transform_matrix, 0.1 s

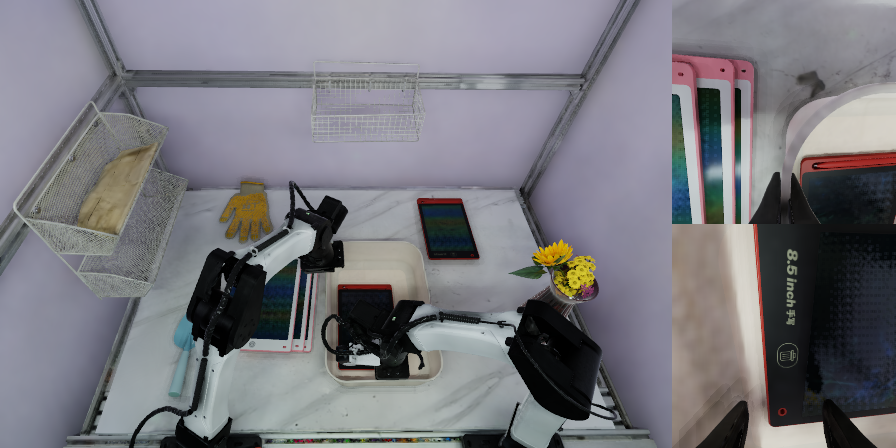R 181 -63 26, 12 -2 -99, 99 0 12, 51. L 409 74 69, 23 -13 -97, 1 -99 14, 4. Camera -126 65 895, 63 -1 -77, -1 -100 1
right matrix: 0.002 0.993 0.117 0.181 1.000 0.001 -0.024 -0.063 -0.024 0.117 -0.993 0.026; gripper: 0.051
left matrix: 0.974 0.005 0.226 0.409 0.036 -0.991 -0.132 0.074 0.223 0.137 -0.965 0.069; gripper: 0.004

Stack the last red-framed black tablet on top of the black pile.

right matrix: -0.003 0.974 0.225 0.205 1.000 0.007 -0.015 -0.059 -0.016 0.225 -0.974 0.024; gripper: 0.050
left gripper: 0.000
